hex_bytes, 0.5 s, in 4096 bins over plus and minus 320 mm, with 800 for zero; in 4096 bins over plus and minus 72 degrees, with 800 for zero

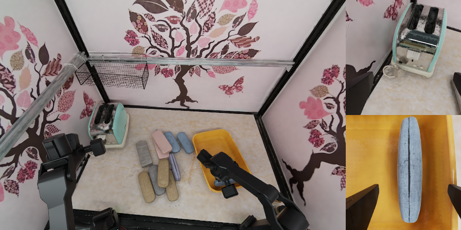R 261 790 247, 44 89 11, 22 1 -98, 75. L -376 568 307, -27 61 75, 94 0 34, 86. Camera 885, 0 77 64, 100 0 0

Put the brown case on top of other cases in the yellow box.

6DD6D470188B78A62A1F3800800800800800800000
